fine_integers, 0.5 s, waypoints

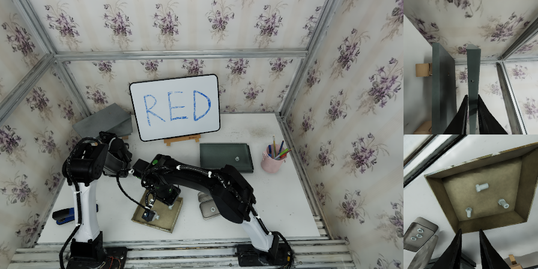R 184 58 82, 0 1 -100, 50 86 1, 26. L 500 390 120, 68 73 7, -3 -7 100, 12. Camera -146 -66 863, 65 -2 -76, -2 -100 0
18361,5805,8158,8175,30331,174,2577,49994,39037,11964,6953,17117,18498,1233

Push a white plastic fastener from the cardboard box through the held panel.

18587,5348,7593,15991,27047,-35,2560,50001,39031,11994,6963,17121,18487,0
